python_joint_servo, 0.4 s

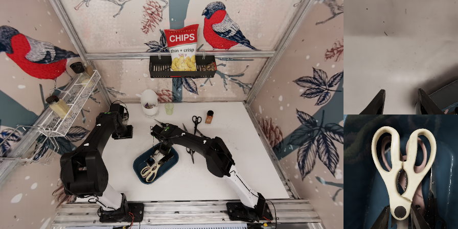R joints 55 141 123 -69 -27 -85, 227 134 39, -35 31 -88, 67 74 -1, 26. L joints 5 96 77 -58 2 0, 350 324 123, 22 0 -98, 7 -100 2, 43. Camera -51 62 796, 64 0 -77, -1 -100 -1
right.servo_j([0.951, 2.467, 2.146, -1.212, -0.474, -1.478])
right.gripper.move(0.026)
left.servo_j([0.079, 1.670, 1.351, -1.016, 0.040, 0.004])
left.gripper.move(0.043)

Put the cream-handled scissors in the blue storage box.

right.servo_j([0.952, 2.472, 2.150, -1.222, -0.478, -1.476])
right.gripper.move(0.000)
left.gripper.move(0.044)
